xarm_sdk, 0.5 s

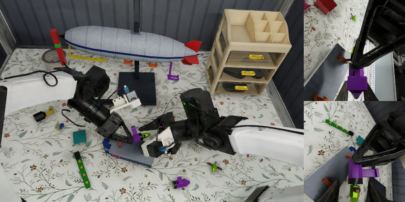R 210 -22 121, 15 84 -52, 65 31 70, 42. L 206 28 118, -39 -74 -54, -69 -16 71, 21. Camera -122 2 696, 63 -6 -78, -4 -100 5
right.set_servo_cartesian([210.3, -21.6, 121.5, 126.5, -30.0, 149.5])
right.set_gripper_position(408)
left.set_servo_cartesian([205.8, 27.9, 117.8, 127.6, -26.8, -46.8])
left.set_gripper_position(207)

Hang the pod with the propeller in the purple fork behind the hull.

right.set_servo_cartesian([210.8, -18.0, 120.1, 126.3, -30.2, 149.4])
right.set_gripper_position(404)
left.set_servo_cartesian([205.7, 27.9, 117.8, 127.5, -26.8, -46.8])
left.set_gripper_position(103)
